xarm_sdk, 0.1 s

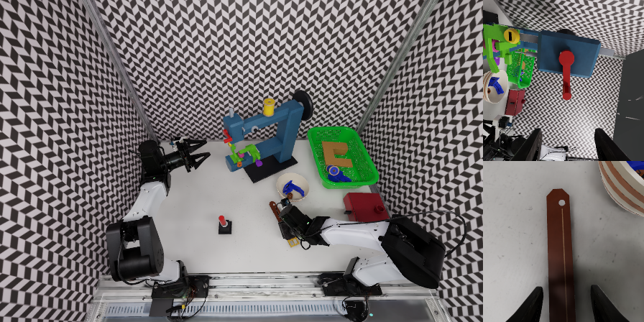R 222 -109 25, 49 17 -86, 35 -94 1, 53. L 387 208 329, 45 -89 0, 15 8 99, 51. Camera -120 72 884, 63 1 -78, -1 -100 -2
right.set_servo_cartesian([222.1, -108.7, 25.4, 179.1, -31.1, 20.8])
right.set_gripper_position(496)
left.set_servo_cartesian([387.1, 208.4, 328.6, 89.9, 9.6, 27.0])
left.set_gripper_position(476)

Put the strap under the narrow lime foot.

right.set_servo_cartesian([226.1, -102.4, 23.3, 180.5, -32.0, 20.9])
right.set_gripper_position(484)
left.set_servo_cartesian([387.0, 208.6, 328.8, 89.8, 9.5, 27.0])
left.set_gripper_position(466)
